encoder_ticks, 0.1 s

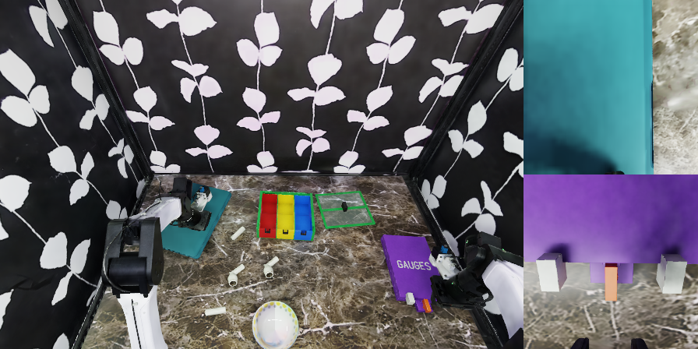R joints -28 75 52 -64 -2 -26, 190 -401 99, 6 0 -100, -7 -100 -1, 26. L joints 2 121 85 -35 14 17, 468 282 33, 32 -24 -92, -31 -94 14, 0. Camera -60 57 836, 70 2 -72, 2 -100 -1
1724,2902,2638,1322,2028,1757,26,2071,3425,3017,1651,2213,2240,0

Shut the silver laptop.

1724,2902,2638,1322,2028,1757,26,2067,3443,3007,1650,2210,2236,0
